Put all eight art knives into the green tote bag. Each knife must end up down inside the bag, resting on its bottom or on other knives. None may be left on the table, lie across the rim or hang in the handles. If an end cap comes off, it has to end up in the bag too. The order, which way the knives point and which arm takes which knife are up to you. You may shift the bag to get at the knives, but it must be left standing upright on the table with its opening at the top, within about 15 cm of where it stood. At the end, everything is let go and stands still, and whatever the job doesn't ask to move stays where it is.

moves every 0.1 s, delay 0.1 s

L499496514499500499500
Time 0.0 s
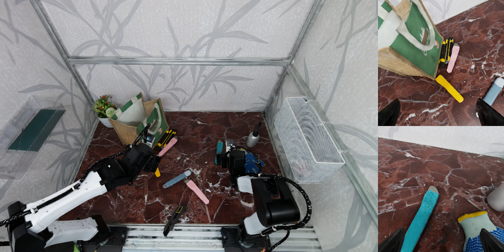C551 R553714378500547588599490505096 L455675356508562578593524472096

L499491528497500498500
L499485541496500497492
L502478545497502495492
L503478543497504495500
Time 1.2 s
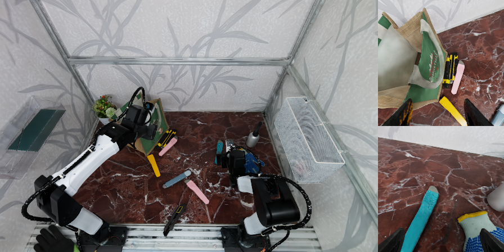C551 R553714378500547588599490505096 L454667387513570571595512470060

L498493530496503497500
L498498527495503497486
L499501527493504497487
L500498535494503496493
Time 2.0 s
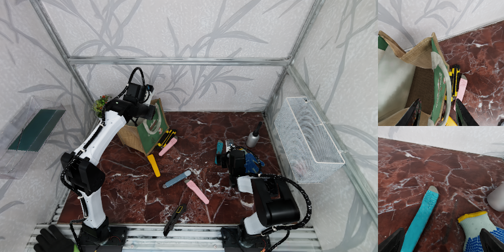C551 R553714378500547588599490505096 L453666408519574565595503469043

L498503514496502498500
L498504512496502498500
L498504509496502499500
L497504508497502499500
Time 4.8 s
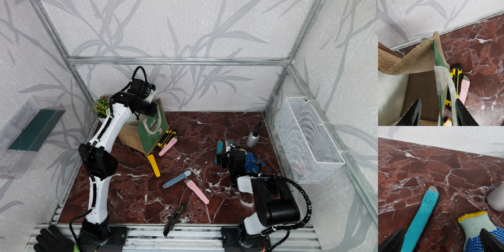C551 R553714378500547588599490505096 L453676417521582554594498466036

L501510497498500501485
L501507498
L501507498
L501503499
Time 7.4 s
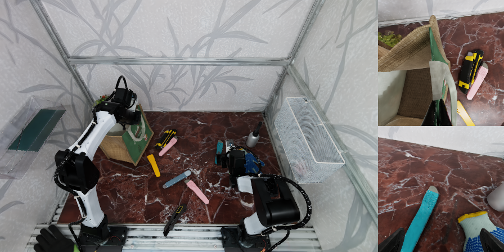C551 R553714378500547588599490505096 L432681405509585552599497489003

L486494497504495501498
L487497498503496501498
L488497499503496501540
L489497500502496502540
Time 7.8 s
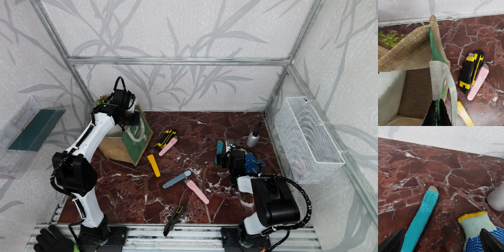C551 R553714378500547588599490505096 L431681404508584553599496490009

L490496500502497502528
L493494499502497501500
L494494499
L494494499
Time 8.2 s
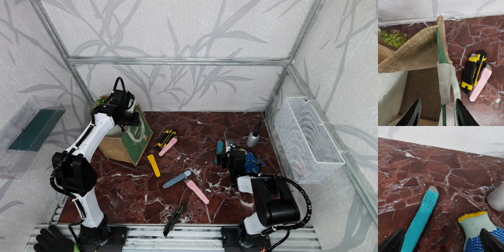C551 R553714378500547588599490505096 L430681404507584554600498491043

L495495499
L496495499
L497497499
hold
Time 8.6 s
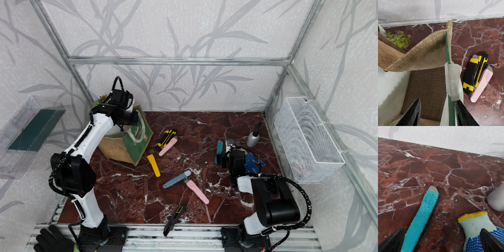C551 R553714378500547588599490505096 L429680404505583555600498493043

hold
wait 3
L501487499
L502472499
L517462492499502501500
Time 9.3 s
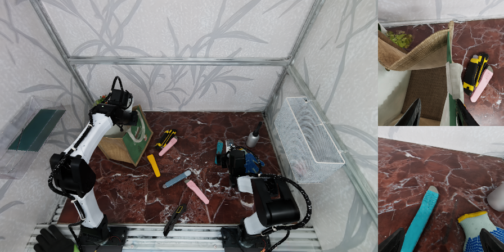C551 R553714378500547588599490505096 L428678404505583555600498494043

L532463486498504502500
L541495478493506504500
L545524474489507505500
L538539476488506506500
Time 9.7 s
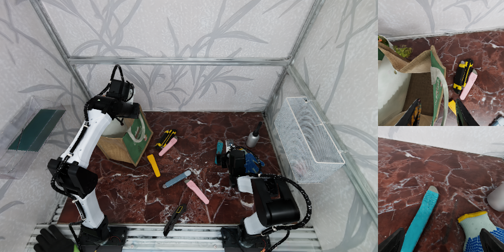C551 R553714378500547588599490505096 L437663401508580560599499489043

L529543479491505505500
L525538482495504503500
L522533485499504502500
L520528491502505500506
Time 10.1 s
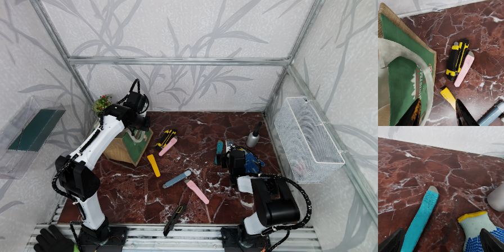C551 R553714378500547588599490505096 L446678393506587549599502483043

L518528495504506499506
L516532496504507498500
L514522499504506498500
L514523502504508498500
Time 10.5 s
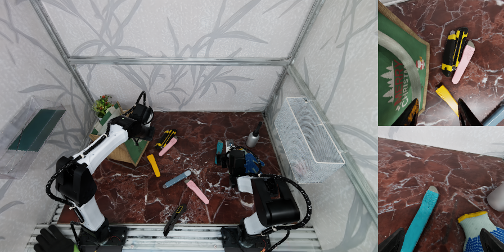C551 R553714378500547588599490505096 L449691388507588547598503480049

L514525504504509497500
L512535502503511497500
L511527501502509497500
L511526505503509496500
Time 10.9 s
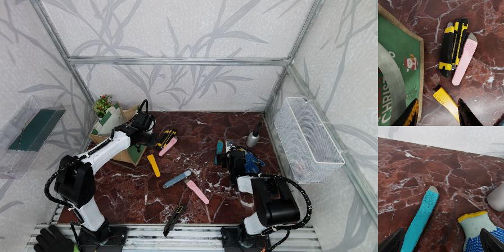C551 R553714378500547588599490505096 L450702387510587547597503475049

L508524510503509496500
L505530510502509497500
L504528508501508498500
L506528508500507498500
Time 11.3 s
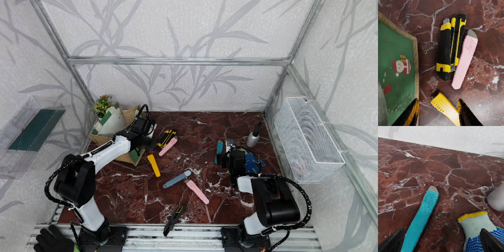C551 R553714378500547588599490505096 L450708388515586550595501470049

L508527508499506499500
L508526508498505499500
L506524506498504499500
L505523504498504500500
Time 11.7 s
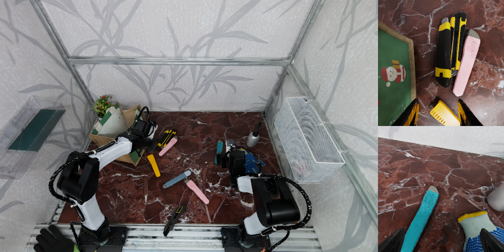C551 R553714378500547588599490505096 L451713390517585550595500468049

L505522503498504500500
L505522503497504500500
L504523502497504500500
L504522501497503500500
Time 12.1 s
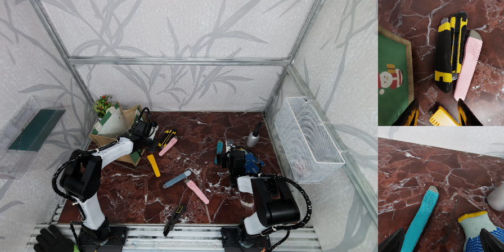C551 R553714378500547588599490505096 L452715392518584551594500467049

L504519500497503500500
L504517499497503500500
L504515499496503500500
L503515498496503501500
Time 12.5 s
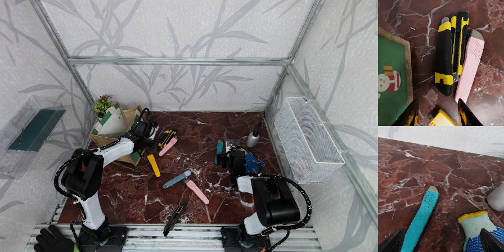C551 R553714378500547588599490505096 L452717393518584551594500467049

L503515498496503501500
L503515498496503501500
L503512498497503500500
L503505499
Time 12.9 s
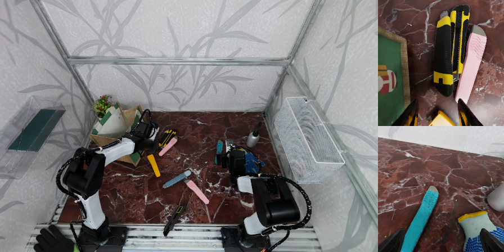C551 R553714378500547588599490505096 L452720392518585549594500466049

hold
L501498501
L500498501
L500498501
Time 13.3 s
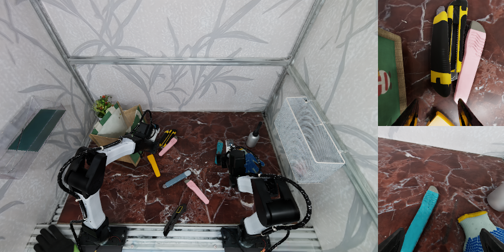C551 R553714378500547588599490505096 L453721392519586547593499464049

L500498501
L500498501
L500498501
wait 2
L500498501
L499512502502499504500
L497525503503499507500
L498525502503499507500
L496529501501500506500
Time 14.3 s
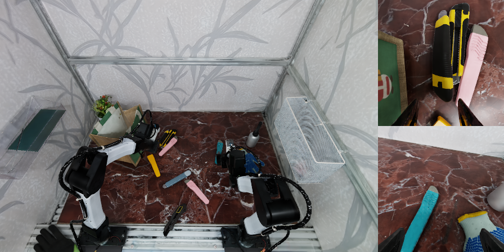C551 R553714378500547588599490505096 L452723393518585550594501465049

L498524503500500504500
L500517509501500503500
L501515511
L504508514501500502506
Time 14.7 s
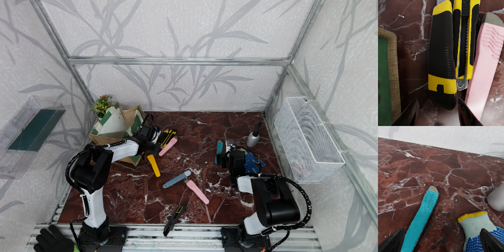C551 R553714378500547588599490505096 L452729394516586549593503464049

L506502517502500502506
L505500513
L505502509501500502506
L504505505499500502506
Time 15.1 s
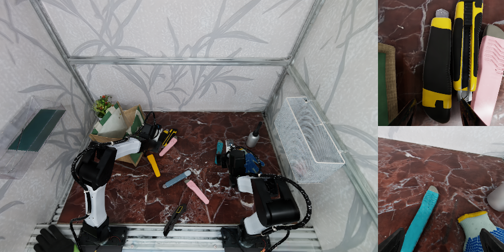C551 R553714378500547588599490505096 L454729399516585551593504464056

L505506504
L504508502498500503500
L504509501498500503500
L503509501497500503500
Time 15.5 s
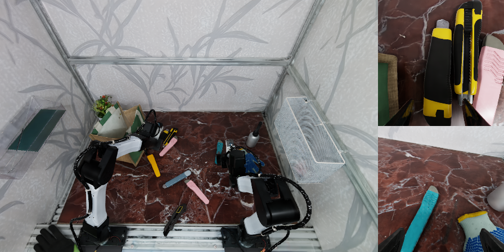C551 R553714378500547588599490505096 L455728402516584552593504465060

L503510502497500503500
L502510499497500503500
L501510496497500503500
L500510494497500503500
